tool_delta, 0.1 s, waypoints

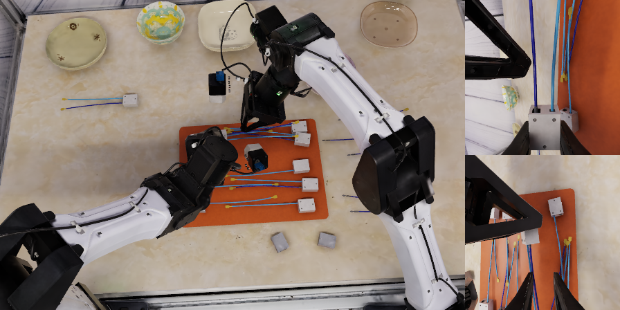R 1 750 370, -47 86 -21, -4 22 98, 23. L -67 768 342, 11 57 81, 3 82 -57, 24. Camera 853, -3 93 37, 100 4 0

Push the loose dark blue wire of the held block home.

R518484498506519498501 L510497500501505499476
